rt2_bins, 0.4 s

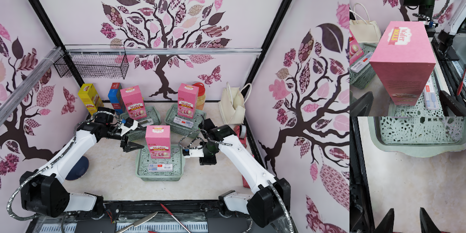R 187 -195 170, 0 20 -98, 100 0 0, 35. L 259 88 270, 1 -93 -36, -100 -1 -1, 91. Camera -128 -59 891, 64 -1 -77, -1 -100 0

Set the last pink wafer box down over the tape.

0 128 128 128 128 128 128 156 129 143 131 129 128 146 0
